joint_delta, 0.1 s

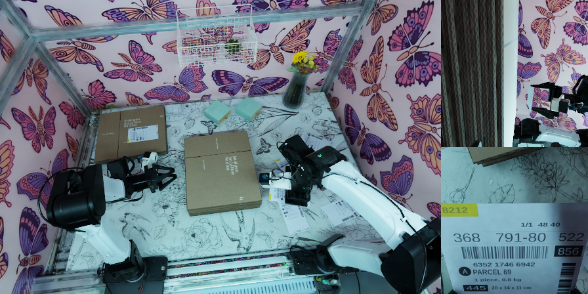R joints 26 73 58 -68 0 -53, 199 -208 137, 10 5 -99, 98 -18 9, 76. L joints 12 106 31 24 85 -39, 299 192 97, 25 -97 -6, 2 -6 100, 49. Camera -82 12 876, 53 0 -85, -4 -100 -3

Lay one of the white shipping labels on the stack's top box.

R548577556485503676497 L500500500500500500499
